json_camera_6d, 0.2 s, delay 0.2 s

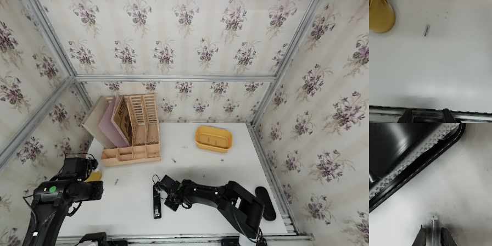R -65 398 815, -26 55 79, 49 -63 60, 13. L -357 279 650, -5 40 92, 100 -5 8, 28. Camera 883, 2 -68 -73
{"right": {"position": [-0.065, 0.398, 0.815], "rotation": [-0.828, -0.550, 0.105, 0.494, -0.628, 0.602], "gripper": 0.013}, "left": {"position": [-0.357, 0.279, 0.650], "rotation": [-0.078, -0.916, 0.393, 0.995, -0.050, 0.081], "gripper": 0.028}}

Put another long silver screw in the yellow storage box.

{"right": {"position": [-0.064, 0.400, 0.817], "rotation": [-0.830, -0.548, 0.106, 0.493, -0.630, 0.600], "gripper": 0.000}, "left": {"position": [-0.357, 0.279, 0.650], "rotation": [-0.078, -0.916, 0.394, 0.995, -0.050, 0.081], "gripper": 0.028}}
